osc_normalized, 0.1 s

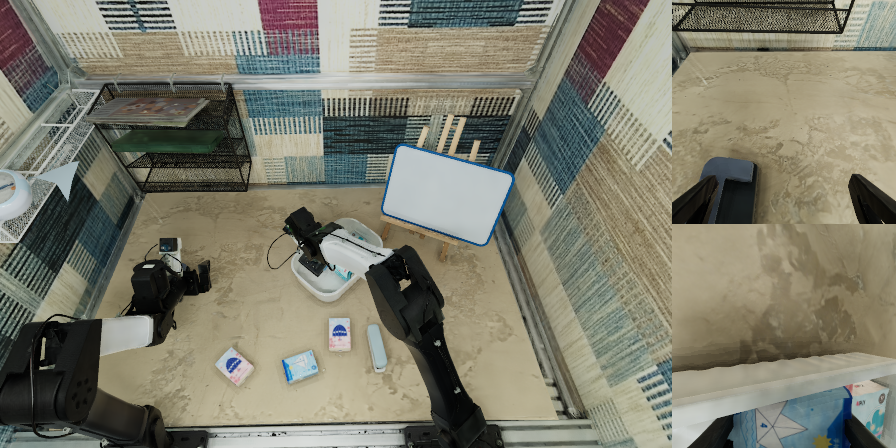R 458 -33 39, 51 -4 -86, 66 -62 42, 64. L 399 310 91, 89 0 -45, -1 -100 -1, 93. Camera -107 -63 886, 62 -1 -78, -2 -100 -1

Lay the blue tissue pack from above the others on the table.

[-0.016, -0.015, 0.131, 0.021, 0.012, -0.037, 0.51, 0.000, 0.000, 0.000, 0.000, 0.000, 0.000, -0.99]
